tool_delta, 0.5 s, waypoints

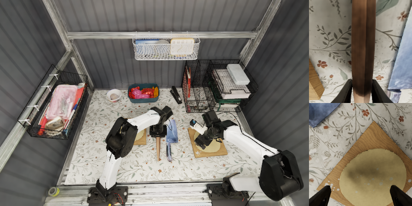R 275 798 386, -10 96 27, 68 -13 72, 88. L 19 853 422, 1 100 -1, 100 -1 -2, 27. Camera 882, -1 77 63, 100 1 0

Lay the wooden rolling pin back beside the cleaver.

R500500500 L498497508503499498489
